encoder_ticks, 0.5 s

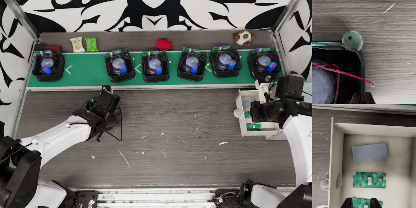R joints -14 73 53 -47 -7 -16, 286 -354 129, 40 3 -91, 6 -100 0, 17. L joints -30 91 45 -20 -12 -27, 311 170 40, 45 -1 -89, 0 -100 1, 3. Camera -17 -20 881, 41 2 -91, -1 -100 -2
1893,2878,2648,1518,1966,1866,17,1711,3080,2565,1815,1907,1741,3

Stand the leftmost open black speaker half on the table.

1895,2873,2645,1520,1968,1869,17,1710,3086,2565,1828,1894,1747,0
